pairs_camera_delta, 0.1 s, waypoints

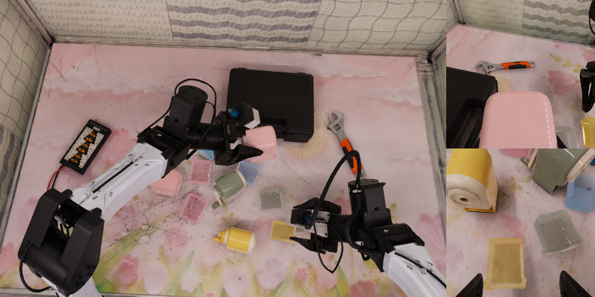R 172 174 825, -69 7 72, 19 -94 27, 68. L 70 -16 796, 92 7 39, 11 89 -44, 54. Camera 911, 0 -35 -94

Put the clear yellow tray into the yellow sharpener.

R: position x=+2 y=+20 z=+2 rotation rx=-5.2 ry=+0.4 rz=-0.4 grip=-1 | L: position x=+15 y=-65 z=-2 rotation rx=+5.9 ry=-3.1 rz=-10.5 grip=-41
